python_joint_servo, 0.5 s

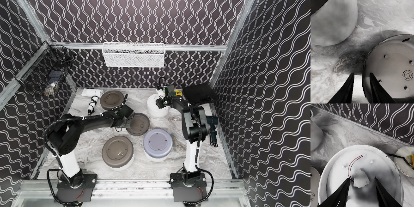R joints 12 113 80 -18 -12 -13, 495 -161 91, 56 34 -76, 51 -86 -2, 54. L joints -39 106 65 -26 -17 -35, 348 87 39, 46 1 -89, 0 -100 -1, 34. Camera -153 -94 885, 62 -3 -78, -1 -100 3
right.servo_j([0.207, 1.978, 1.399, -0.311, -0.216, -0.233])
right.gripper.move(0.054)
left.servo_j([-0.685, 1.856, 1.137, -0.458, -0.298, -0.617])
left.gripper.move(0.034)

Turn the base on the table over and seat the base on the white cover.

right.servo_j([0.205, 1.892, 1.398, -0.320, -0.221, -0.238])
left.servo_j([-0.685, 1.856, 1.137, -0.459, -0.298, -0.618])
left.gripper.move(0.000)
